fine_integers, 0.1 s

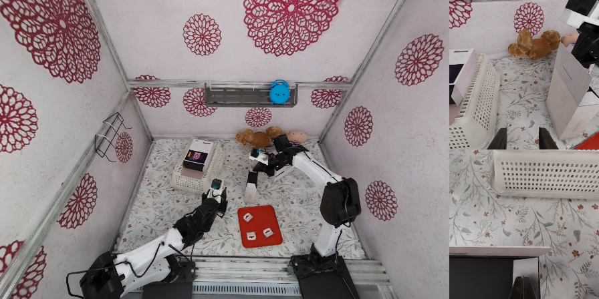R 391 -92 174, 16 68 -72, 97 -25 -2, 0. L 264 82 227, 89 -38 -27, -39 -92 0, 29. Camera -119 87 937, 65 -3 -76, -5 -100 0
39067,-9240,17373,-20119,-15503,-7973,0,26383,8195,22691,22855,-4716,17272,2905

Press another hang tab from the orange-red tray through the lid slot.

38582,-10175,19678,-20131,-15481,-7920,0,26383,8194,22697,22843,-4695,17294,2966
